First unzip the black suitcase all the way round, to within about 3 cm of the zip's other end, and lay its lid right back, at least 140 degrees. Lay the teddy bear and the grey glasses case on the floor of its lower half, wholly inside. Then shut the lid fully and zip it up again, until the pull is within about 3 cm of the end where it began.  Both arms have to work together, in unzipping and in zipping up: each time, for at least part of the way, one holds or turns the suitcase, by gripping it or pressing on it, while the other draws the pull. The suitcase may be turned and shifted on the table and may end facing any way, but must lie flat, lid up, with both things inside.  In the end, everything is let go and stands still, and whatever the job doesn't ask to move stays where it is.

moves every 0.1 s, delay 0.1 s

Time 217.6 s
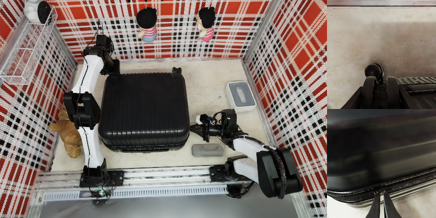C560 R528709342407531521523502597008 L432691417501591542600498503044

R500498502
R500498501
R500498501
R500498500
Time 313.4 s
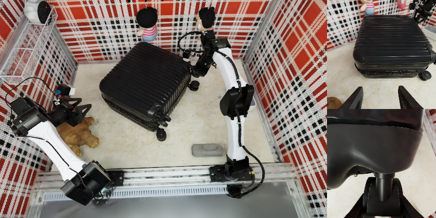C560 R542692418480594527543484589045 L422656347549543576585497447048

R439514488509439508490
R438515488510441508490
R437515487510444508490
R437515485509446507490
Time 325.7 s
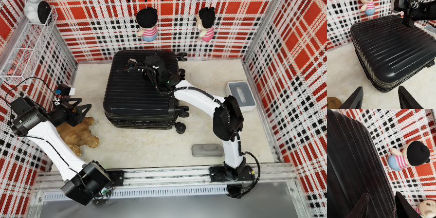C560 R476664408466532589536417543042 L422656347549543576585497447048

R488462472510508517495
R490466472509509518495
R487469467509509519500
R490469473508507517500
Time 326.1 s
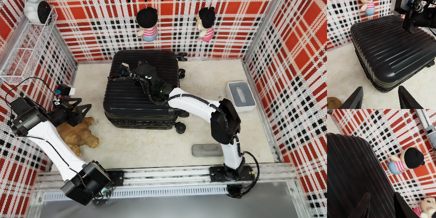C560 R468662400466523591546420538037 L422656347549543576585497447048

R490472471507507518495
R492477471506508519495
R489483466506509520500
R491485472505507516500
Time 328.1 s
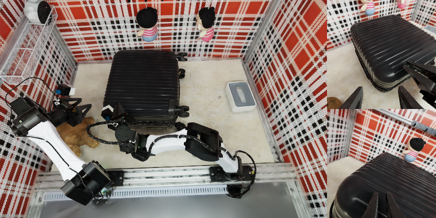C560 R448675354472499596589462526015 L422656347549543576585497447048

R509525483498505514495
R514526486498506515495
R516533486497506516500
R513527487497505513500
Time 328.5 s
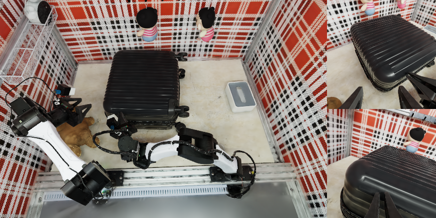C560 R450685349474498597593472525010 L422656347549543576585497447048

R515527488497505513500
R518527490498505514500
R521531491498505514500
R517528492498504511500
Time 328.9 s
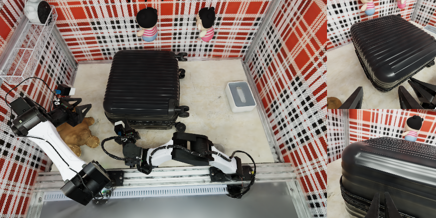C560 R453695346477498597596482523010 L422656347549543576585497447048

R517522494498504510490
R515514497498503510490
R515513498499503509500
R514514499499503506500
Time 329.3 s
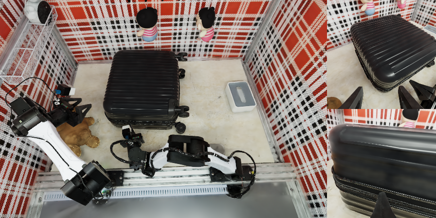C560 R457703345478498598597489521000 L422656347549543576585497447048

R513514500499503504500
R512511500499503504500
R511508500499503504500
R510508500499503503500
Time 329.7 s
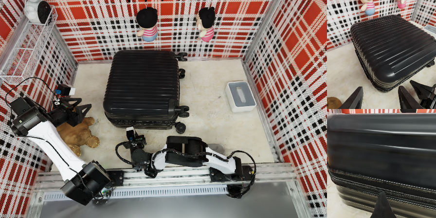C560 R460707345478498598597493521000 L422656347549543576585497447048

R510509501499504502500
R510510501499504502500
R509508500499503502500
R508505500499503501500
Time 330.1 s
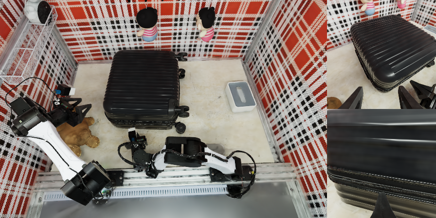C560 R461709345479498598598495521000 L422656347549543576585497447048

R507502500499503501500
R506501500499503501500
R506501500499503500500
R506501500499503500500
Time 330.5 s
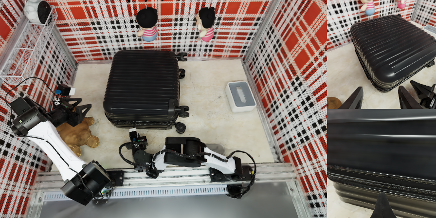C560 R461710345479498598598497521000 L422656347549543576585497447048

R505501500
R503500500
hold
hold
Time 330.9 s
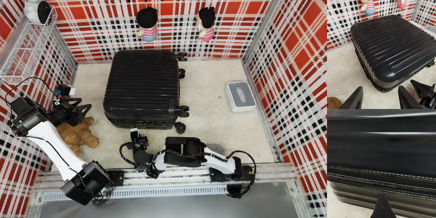C560 R463710345481499598598497519000 L422656347549543576585497447048

hold
R500498500
R500498500
R499497500
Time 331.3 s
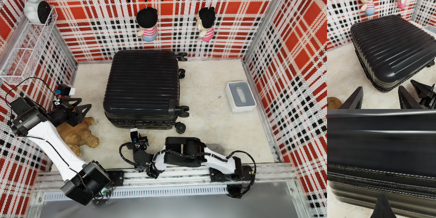C560 R463711345482499598598496518000 L422656347549543576585497447048

R499497500
R499497500
R499496500
R499497500
R499497500
R500497500
R500497500
R500497500
R500497500
R500497500
R500497500
R500497500
R500498500
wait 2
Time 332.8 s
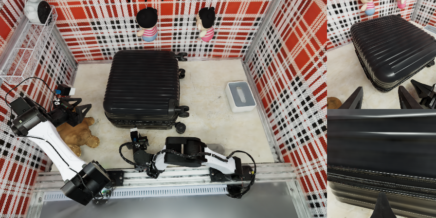C560 R463710346482499598598496518000 L422656347549543576585497447048

hold
R500500503
R500500506
R500500508
R500499510
R499499510
R497499509
R497500509
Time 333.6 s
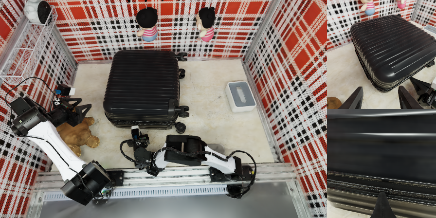C560 R464710349484499599599497516000 L422656347549543576585497447048

R496500509
R496500509
R496500511
R500500500500500500500
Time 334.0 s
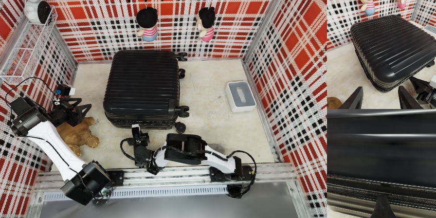C560 R464710350484499599599497516000 L422656347549543576585497447048

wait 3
R503500505500502500500
R506500510500503500500
R506500511500503500500
R505500512
R504495513500502502500
R503489514501502505500
R503484514501502507500
R502479515501502509500
R502473515502502511500
R501468515502502513500
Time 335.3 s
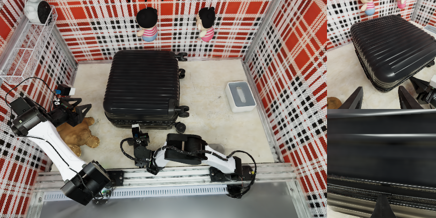C560 R464710350484499599599498516000 L422656347549543576585497447048

R501462515503502516500
R501457513503502517500
R501457513503502517500
R501455513503502517500
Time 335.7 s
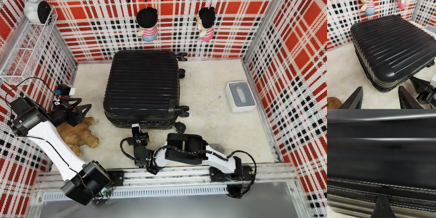C560 R464709350484499599599499516000 L422656347549543576585497447048

R502453513503502517500
R502451513503502517500
R502448514503502518500
R502446514503502519500
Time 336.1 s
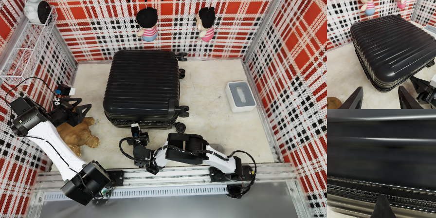C560 R464709350484500599599497516000 L422656347549543576585497447048

R502445514503502519500
R503446514503502518500
R503447515503501517500
R503449515503501516500
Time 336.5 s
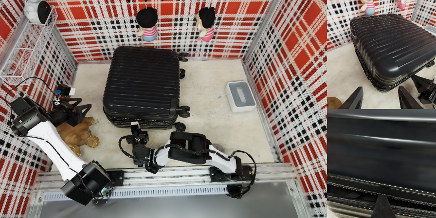C560 R464704350484499599599500516000 L422656347549543576585497447048

R503454515503501516500
R502460515503501515500
R502464515503501514500
R502465516503501514500
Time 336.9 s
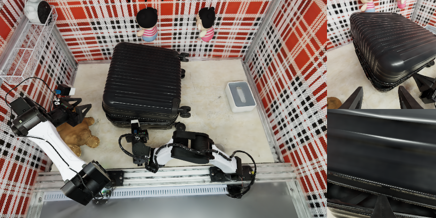C560 R464700350485499599599501516000 L422656347549543576585497447048

R500500500500500500500
hold
hold
R501496502
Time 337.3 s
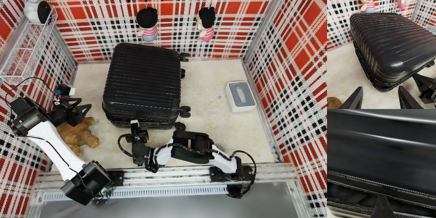C560 R464701350484500599599499516000 L422656347549543576585497447048

R501495502501500504500
R501495501501500504500
R501495501501500504500
R501495502500501504500
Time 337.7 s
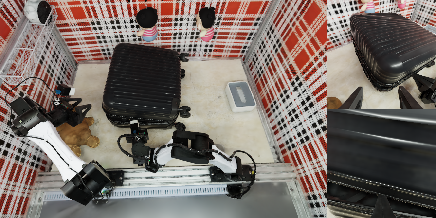C560 R464701350484500599599499516000 L422656347549543576585497447048

R501495502500501503500
R500495501500501503500
R500495501
R500495501
R500490502500501506500
R499486504500502510500
R499481505501502513500
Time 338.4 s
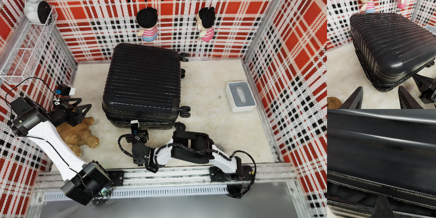C560 R464701350484499599599500516000 L422656347549543576585497447048

R499477506501503515500
R498474507501503516500
R498472508501503517500
R499472511500504516500
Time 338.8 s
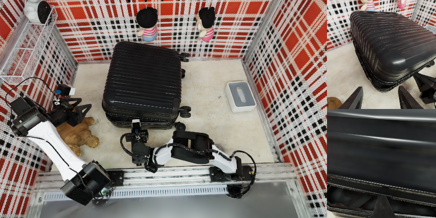C560 R464699350486498599599510514000 L422656347549543576585497447048

R500471514500504515500
R503467515499504514500
R506463516499503513500
R513459515498503514500
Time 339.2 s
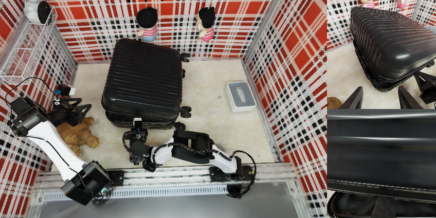C560 R464695351490498599597523510000 L422656347549543576585497447048

R520458514498504515500
R527463513498504514500
R533472512498505512500
R536484511498505509500
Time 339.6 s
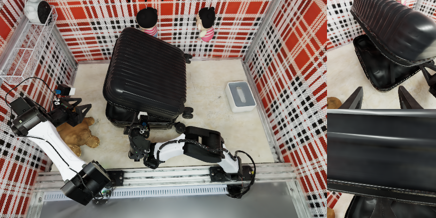C560 R467682351490498600591541509000 L422656347549543576585497447048

R537492511498506507500
R539500511497508505500
R540505511496509503500
R540509510496510502500
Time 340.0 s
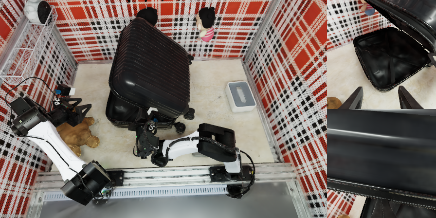C560 R473674351488497599582556512000 L422656347549543576585497447048

R540512509496510501500
R538516508496510499500
R535518506496509498500
R533519506496509497500
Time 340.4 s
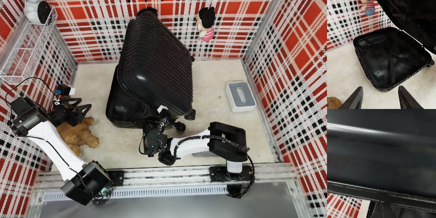C560 R481671352489497599575566511000 L422656347549543576585497447048

R530520505496508496500
R525521505496508494500
R523522504496508493500
R521523504496507492500
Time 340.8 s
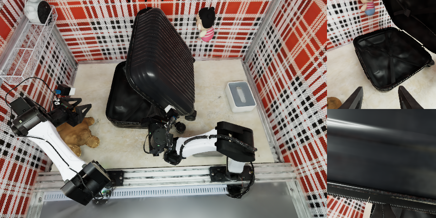C560 R486670353490497599569572509000 L422656347549543576585497447048

R520524503496507491500
R520524503496506491500
R520524502496506491500
R518525502496506490500
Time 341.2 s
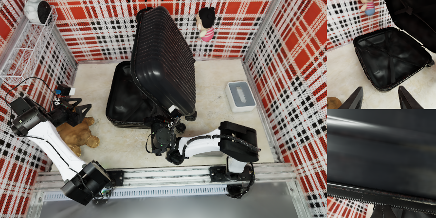C560 R489670353491497600565575508000 L422656347549543576585497447048

R514525502496506489500
R511525502496505487500
R509525502496505486500
R509525502496505485500
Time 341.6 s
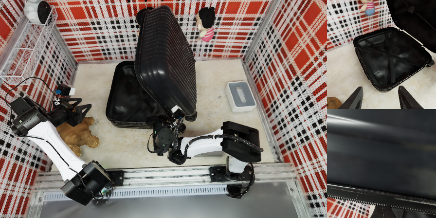C560 R491670353493497600562578507000 L422656347549543576585497447048

R508525502496505485500
R507524502496504486500
R504519501497503488500
R501514500498501490500
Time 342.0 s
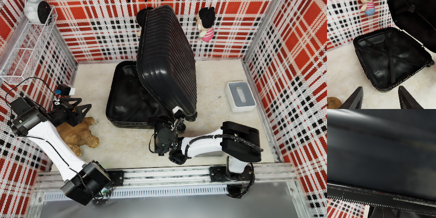C560 R494673354496499600567575503000 L422656347549543576585497447048

R498510500498500493500
R497508500499499494500
R496505499499499496500
R495503499
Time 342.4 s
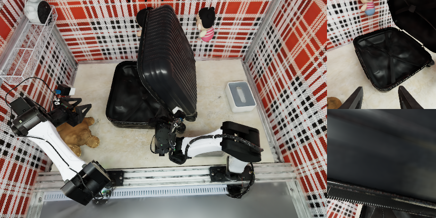C560 R495675354498501600571570501000 L422656347549543576585497447048

R495502499
R495501499
R494500499
R495499499
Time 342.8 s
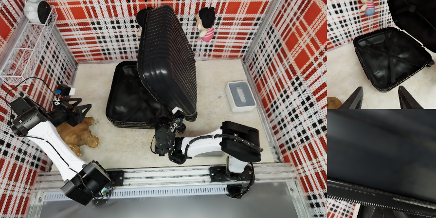C560 R495676354499501600573569500000 L422656347549543576585497447048

R495499499
R496498499
R496498499
R497498499
R497498500
R498498500
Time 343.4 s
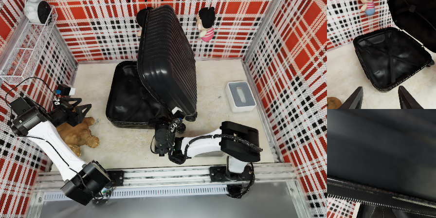C560 R495676354499501600573568500000 L422656347549543576585497447048

R499498500
R499498500
R500498500
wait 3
L501505514502502500500
L501511528504504500500
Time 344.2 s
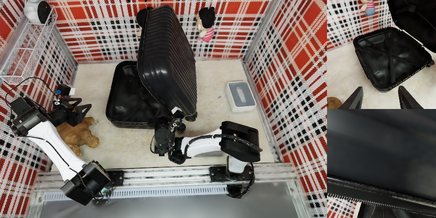C560 R494676354498501600573569501000 L421656347549543576585497447048

L501516540506506500500
L503514545508505500500
L505510548510504500500
L509507549511504500500
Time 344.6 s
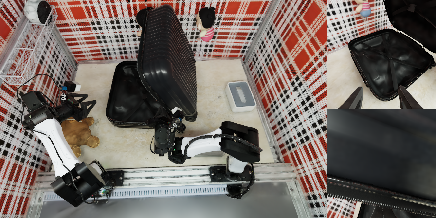C560 R494676354498501600573569501000 L424662356556540572580496440048

L515503547512504499500
L520501544513504498500
L525498541514505497500
L530494534515505495500
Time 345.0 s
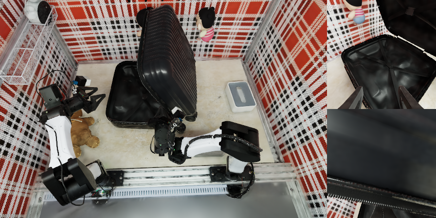C560 R494676354498501600572569501000 L432666368564532570574498433048

L533491529515505494500
L536489523514505493500
L537485517514506491500
L539484511514507490500
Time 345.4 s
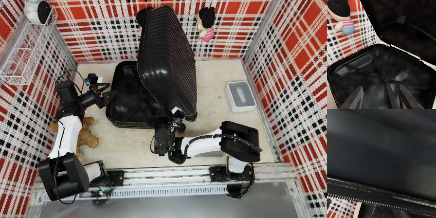C560 R494676354498501600572569501000 L444668374573521565567499425048

L536484506513506490500
L537482499513507489500
L537480494513507488500
L533481491512507489500
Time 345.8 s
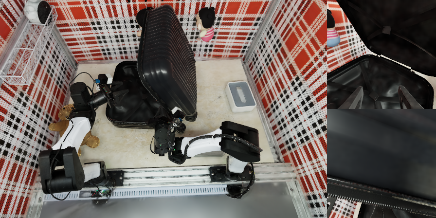C560 R494676354498501600572569501000 L457667374582509557557498418048

L532480486511508488500
L531479481510508487500
L528481480509508488500
L526481475508508487500
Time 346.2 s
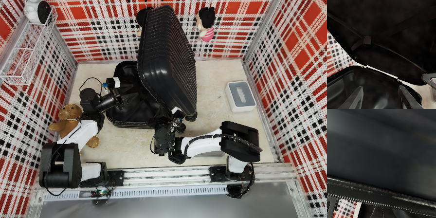C560 R494676354498501600572569501000 L469665368589497546546497411048

L525480472508508487500
L522482472507508487500
L520482469507509487500
L518481467506509486500
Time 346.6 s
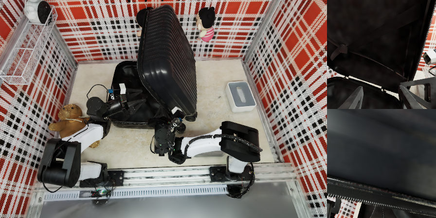C560 R494676354498501600572569501000 L478663359593486534533497406048

L516482468505509487500
L522477476505510488500
L525474486504510490500
L526474492503509491500
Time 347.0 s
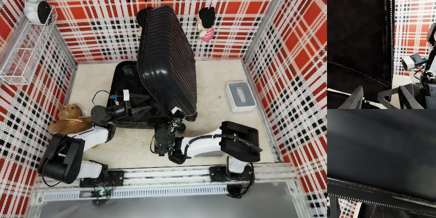C560 R494676354498501600572569501000 L485660349596478519519496402048

L523472498504507492500
L518475500503505493500
L516479502502504494500
L510484502501501495500
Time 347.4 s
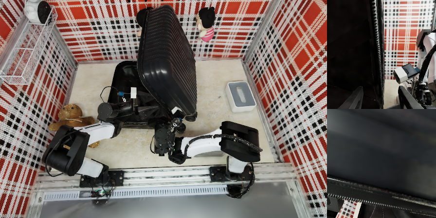C560 R494676354498501600572569501000 L493655347596474508508497400048

L509486502501501495500
L508487502501500495500
L510486502501501495500
L509486502501501495500
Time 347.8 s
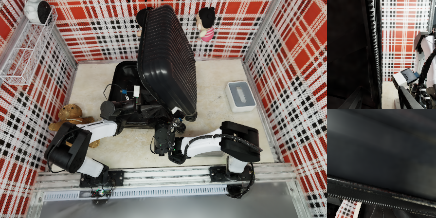C560 R494676354498501600572569501000 L496654347596473504503497400048

L509486502501500495500
L509486502501500496500
L507487502501500496500
L505489504501499496500
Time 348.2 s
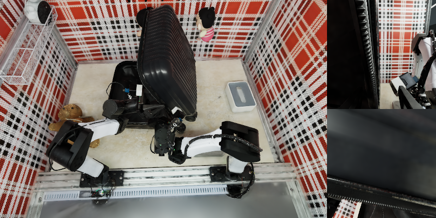C560 R494676354498501600572569501000 L498652346596472501500498400048

L503493505500498497500
L503494504500498497500
L502492503500498496500
L502493503500498496500
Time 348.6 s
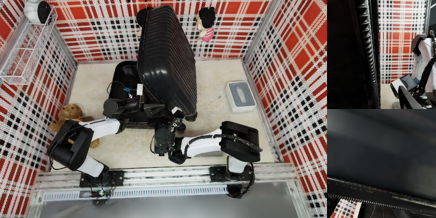C560 R494676354498501600572569501000 L499652346596472500499498400048

L501493504500498497500
L500494503501498497500
L500495502
L500498501
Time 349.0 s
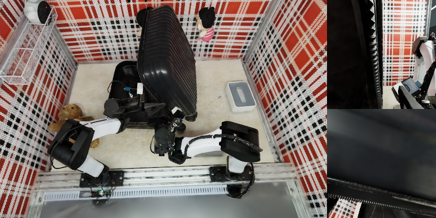C560 R494676354498501600572569501000 L499650347595470501501498400048

hold
L500500500500500500494
L500500500500500501494
L500500500500500501488
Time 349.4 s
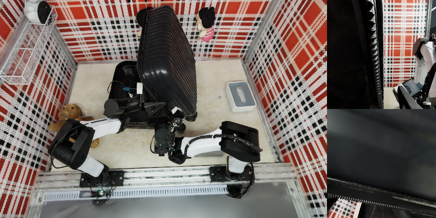C560 R494676354498501600572569501000 L499650347595468502501498400045

L500500500500500501488
L500501500500500501488
L500501499500500500488
L500500499500500500488
